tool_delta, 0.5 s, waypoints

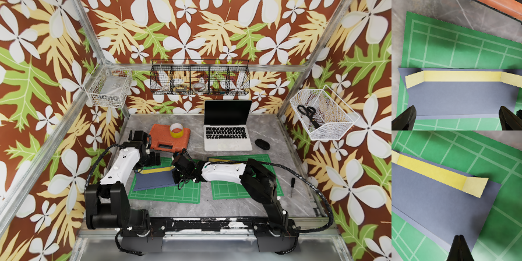R -102 832 355, -51 82 26, 80 35 49, 0. L -240 777 393, 3 98 20, 98 -7 18, 94. Camera 878, 0 78 63, 100 -1 0

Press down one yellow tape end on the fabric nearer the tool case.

R517466513506509498500 L507480487499501505501
